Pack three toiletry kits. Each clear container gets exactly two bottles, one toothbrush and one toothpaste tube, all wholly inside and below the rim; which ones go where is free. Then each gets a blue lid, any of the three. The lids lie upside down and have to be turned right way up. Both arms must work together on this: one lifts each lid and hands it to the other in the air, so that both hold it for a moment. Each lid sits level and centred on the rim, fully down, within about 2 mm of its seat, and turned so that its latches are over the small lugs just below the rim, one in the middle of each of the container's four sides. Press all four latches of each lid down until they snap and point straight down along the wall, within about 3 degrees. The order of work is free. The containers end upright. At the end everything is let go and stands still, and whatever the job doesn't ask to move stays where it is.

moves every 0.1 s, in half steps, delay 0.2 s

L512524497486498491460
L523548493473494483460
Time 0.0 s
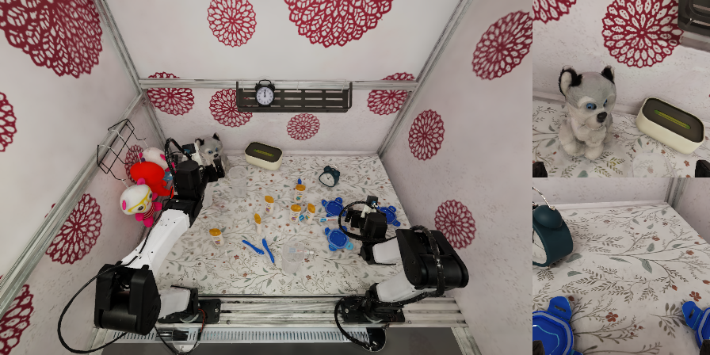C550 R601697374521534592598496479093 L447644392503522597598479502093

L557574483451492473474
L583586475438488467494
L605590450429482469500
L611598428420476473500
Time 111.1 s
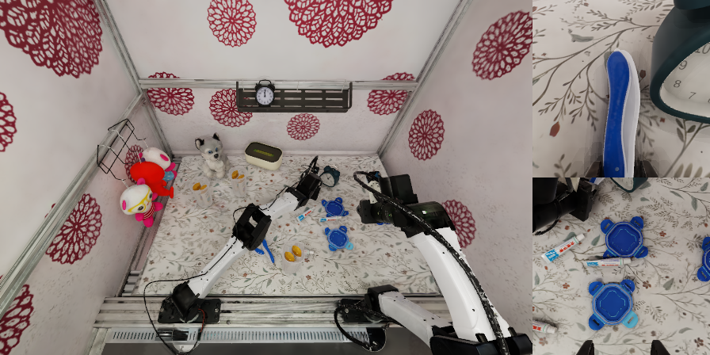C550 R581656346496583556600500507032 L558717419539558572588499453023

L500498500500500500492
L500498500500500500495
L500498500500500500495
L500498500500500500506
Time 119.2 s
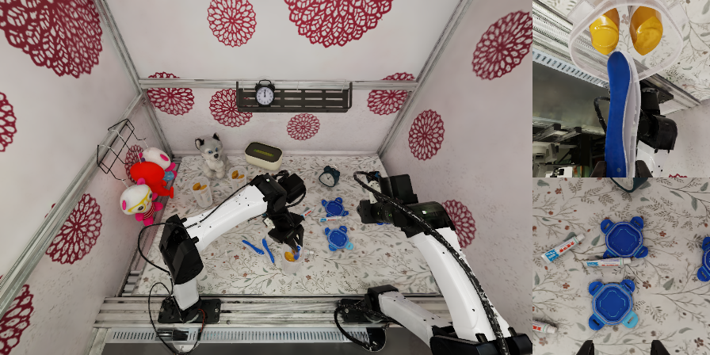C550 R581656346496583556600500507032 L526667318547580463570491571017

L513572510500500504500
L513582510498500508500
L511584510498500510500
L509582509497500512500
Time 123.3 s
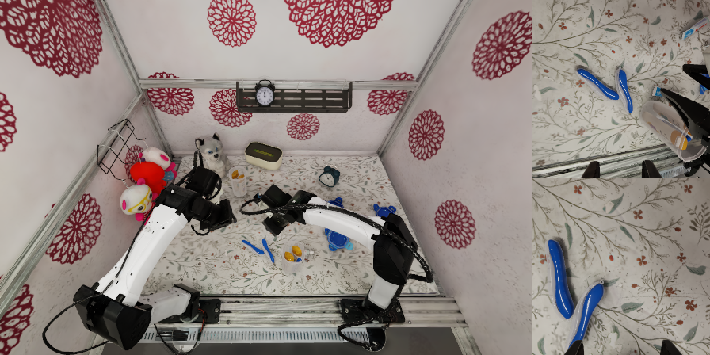C550 R503689348473593524566499576044 L469662340540588526590456509026

R442536459498482499500 L364466527554532569500
R467516480500490500500 L403472518536520550500
R479504492 L433476515525510532500
R489500499 L467478513520506518500
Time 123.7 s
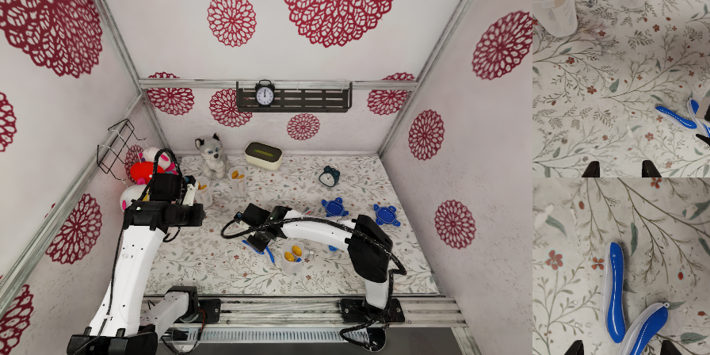C550 R491699338473595518555500584044 L445658343518586548598486489026

R492502498 L484478515516506512500
R494504499 L494478513516506508500
R495504497 L496478514515504505500
R495502497 L498478514515502505500
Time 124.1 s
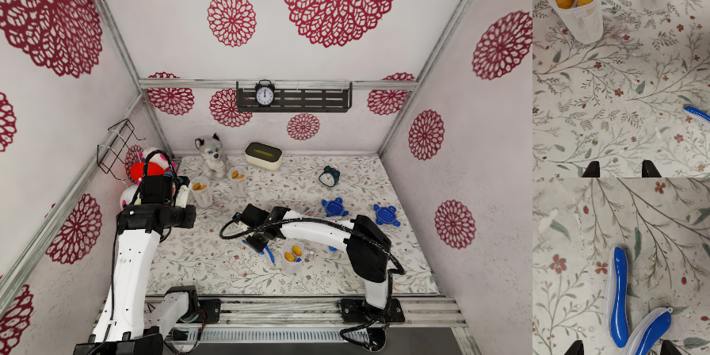C550 R490698338472594518554500584044 L439658343511586550599495486026

R495502497 L496478514514502504500
R496502498 L497480512512502503500
L498486508508502502500
L499490506
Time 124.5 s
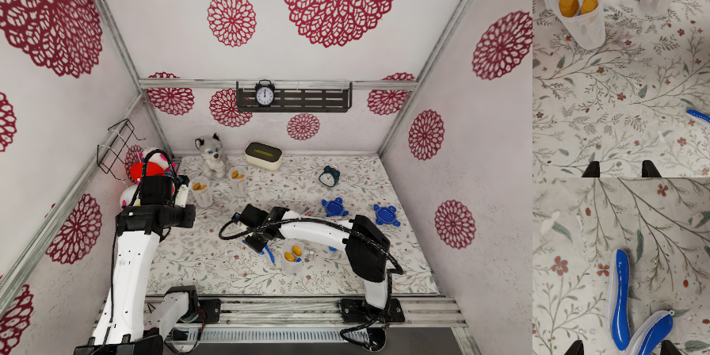C550 R490699338472594518554500584044 L439657344510585552599497486026

L500492504
L499494502
hold
hold
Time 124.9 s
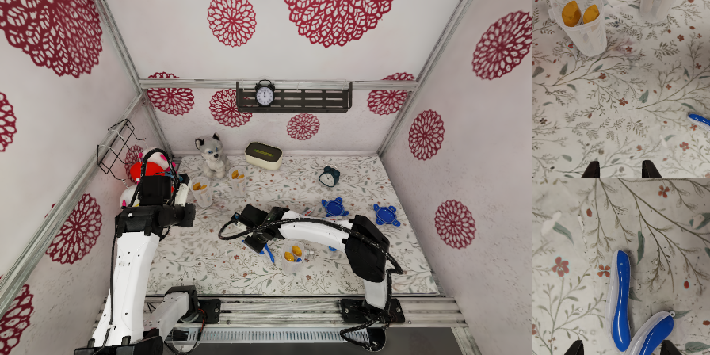C550 R489699338472594518553499585044 L439656345510583555599499484026

hold
hold
hold
hold
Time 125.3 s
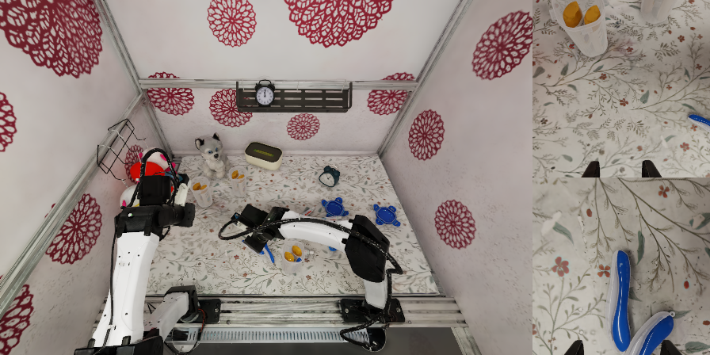C550 R489699338472594518553499585044 L438656345510583555599499485026

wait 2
R495506502
R489510504501500503500
R483524508
R478532509503500508500
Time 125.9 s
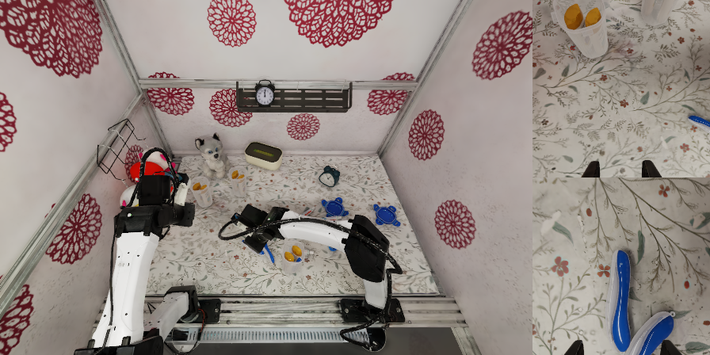C550 R489699338473594518553499585044 L438655345510582556599499485026

R478546509501500507500
R481558507
R488562503
R493558501499500502500
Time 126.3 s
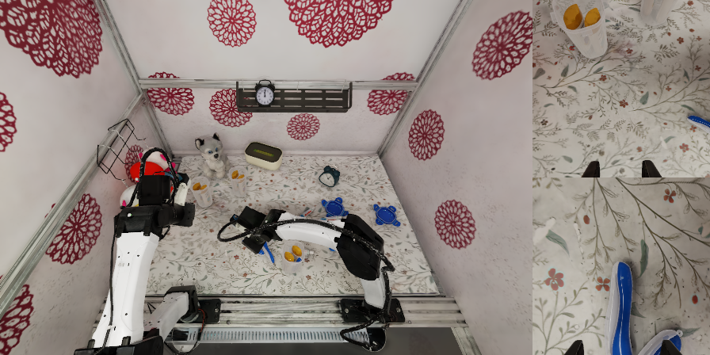C550 R487705339471594518553500585044 L439655345510582556599499484026

R496546500
R496536498499500502500
R499526497
R503522495498500499500
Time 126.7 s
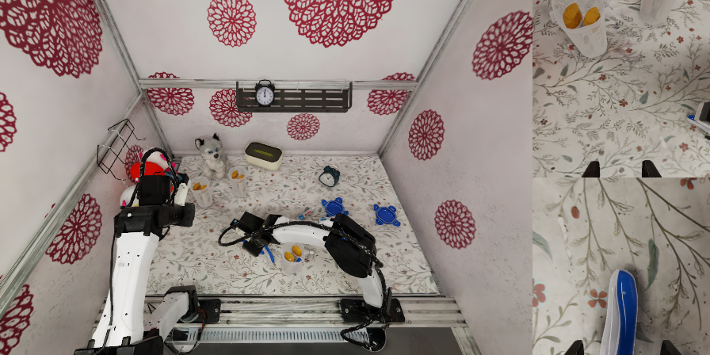C550 R486713340472594518553500585044 L439655345510583555599498484026

R504516495
R504512495
R504510495
R504508495
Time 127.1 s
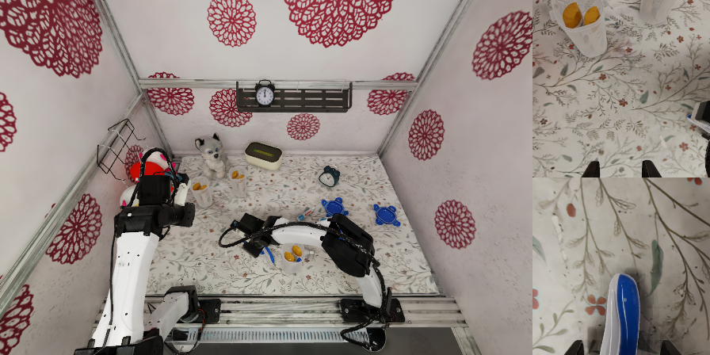C550 R486715340472594518553500585044 L439655345510583555599498484026

R504508495
R504508495
R502506496
hold
hold
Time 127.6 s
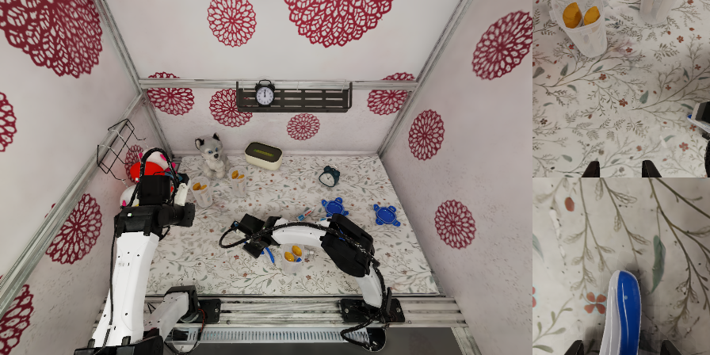C550 R487716339472594517553500585044 L439655345510583555599498484026

R500500500500500500495
R500500500500500500495
R500500500500500500492
R500500500500500500492
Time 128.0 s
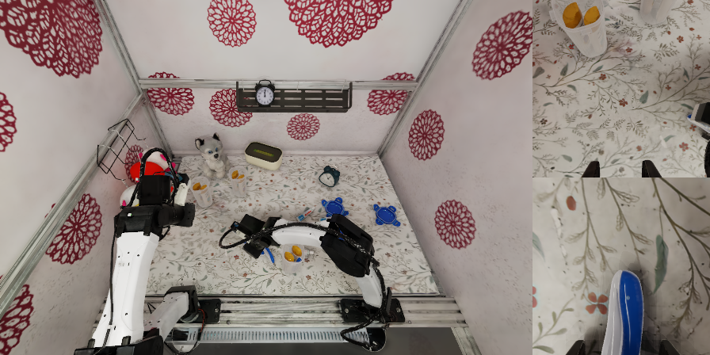C550 R486717339472594517553501585043 L439655345510583555599498484026

R500500500501500498492
R500500500501500498492
R502500501500500500492
R502498501500500500492
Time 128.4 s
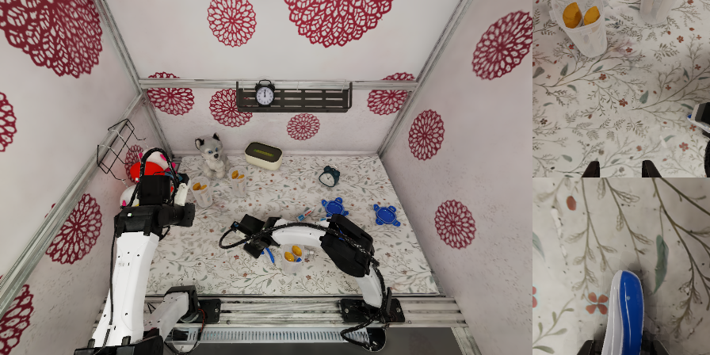C550 R486717339472594517553501585032 L439655345510583555599498484026

R501498503500500500492
R501498503500500500492
R501498503500500500495
R501498503500500500495
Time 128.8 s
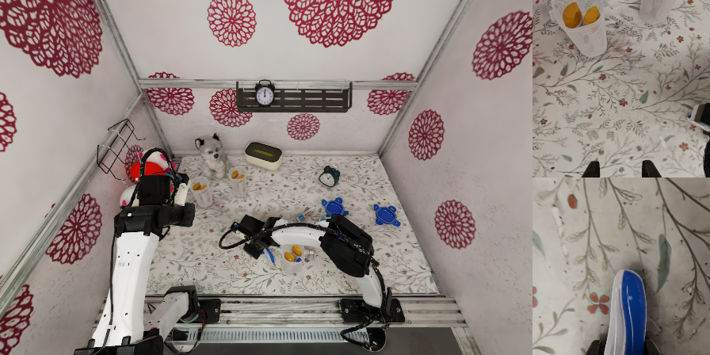C550 R486717339472594517553501585023 L439655345510583555599498484026

R501498503500500500506
hold
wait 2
R504492497499500497500 L506494507511510510519
R506486496 L509486513522522519519
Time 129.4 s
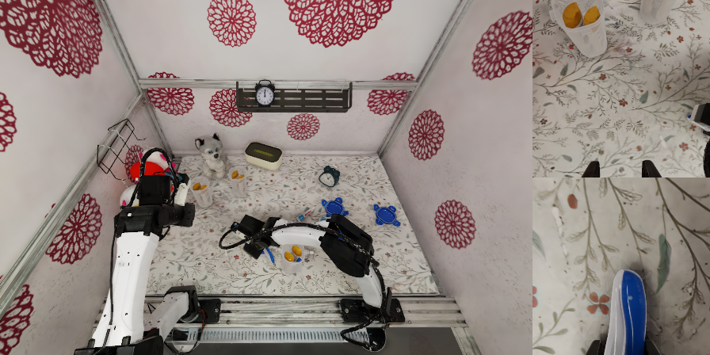C550 R486717339472594517553501585023 L439655345510583555599498484026

R504468500498504499500 L524474514542542537511
R502450505498508504500 L536470513558556551500
R490432511500514513500 L553462505574568563500
R476416518502520525500 L560450504586572571500
